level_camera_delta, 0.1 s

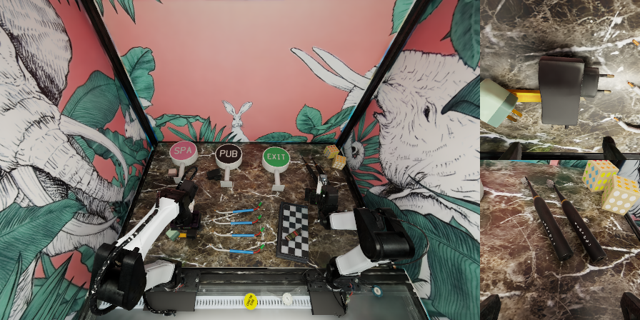R 396 822 494, 22 47 85, 97 -18 -16, 97. L -200 798 295, 0 100 -1, 100 0 2, 64. Camera 892, 1 77 64, 100 -1 0

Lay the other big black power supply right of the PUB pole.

R500500500 L499520501500505500501
